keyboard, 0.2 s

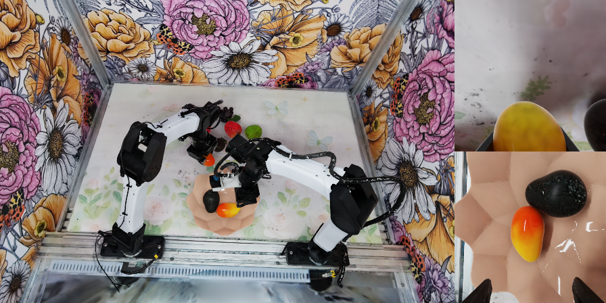R 56 862 347, -28 95 -16, -12 13 98, 73. L -61 940 530, 12 99 -9, 56 1 83, 50. Camera 982, 2 86 51, 100 -2 0

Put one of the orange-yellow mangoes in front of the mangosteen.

R> a1 w1 x1 L> a1 f6 x26
